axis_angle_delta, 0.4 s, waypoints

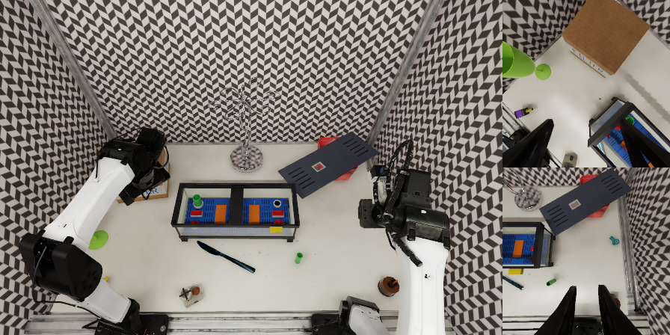R 236 -343 269, 58 0 -81, 0 -100 0, 31. L 338 290 233, 30 33 -89, 71 -70 -2, 88. Camera -119 -37 889, 63 0 -78, 0 -100 -1

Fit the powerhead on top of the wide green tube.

right position: 0.0 0.0 0.0; gripper: 3.1
left position: -12.6 6.8 -7.6; rotation: -0.52 0.34 0.79 11.5; gripper: 8.8
